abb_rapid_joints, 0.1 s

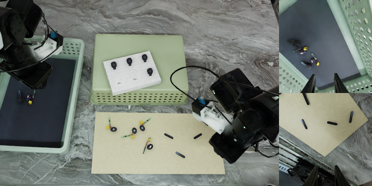R joints 26 68 49 -71 1 -14, 153 -230 108, 0 0 -100, 65 -76 0, 30. L joints -12 102 80 -65 0 21, 329 234 103, 4 0 -100, -56 -83 -2, 31. Camera 4 9 712, 43 -6 -90, -3 -100 6
T_ROB_R: MoveAbsJ [26.5,67.8,49.0,-71.2,0.8,-13.9], vmax, fine, tool0;
T_ROB_R: g_MoveTo 29.6;
T_ROB_L: MoveAbsJ [-12.3,102.4,79.8,-64.7,-0.1,21.3], vmax, fine, tool0;
T_ROB_L: g_MoveTo 31.4;

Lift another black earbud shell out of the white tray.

T_ROB_R: MoveAbsJ [29.5,70.0,47.9,-68.0,0.8,-13.4], vmax, fine, tool0;
T_ROB_R: g_MoveTo 29.7;
T_ROB_L: MoveAbsJ [-17.5,103.0,89.8,-73.1,-2.0,30.2], vmax, fine, tool0;
T_ROB_L: g_MoveTo 32.3;
